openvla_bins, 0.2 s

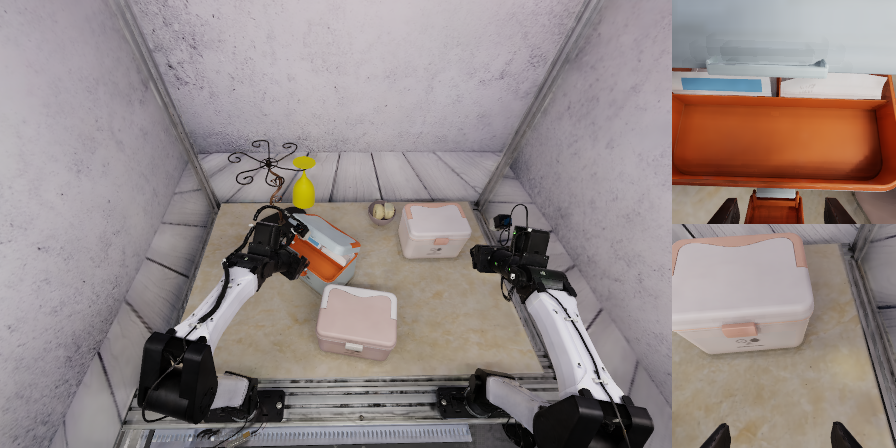R 416 79 797, 3 -15 99, 100 5 -3, 58. L -107 106 848, 42 6 91, 79 46 -40, 46. Camera 900, 1 -65 -76

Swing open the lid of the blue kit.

128 128 128 128 128 128 165 140 118 141 137 134 120 128
